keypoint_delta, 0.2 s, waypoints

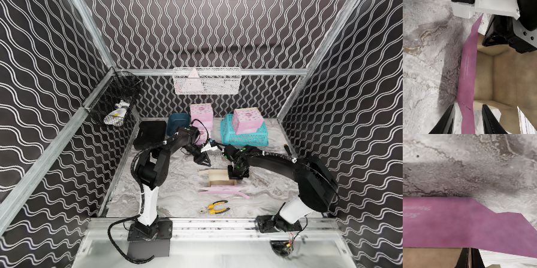R 189 745 287, 2 100 -3, 100 -2 -2, 2. L 41 698 355, 68 65 -33, 6 -50 -86, 35. Camera 799, 0 78 63, 100 0 0

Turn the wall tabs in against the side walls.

R500500500504500500495500500 L488510516521499536509493518
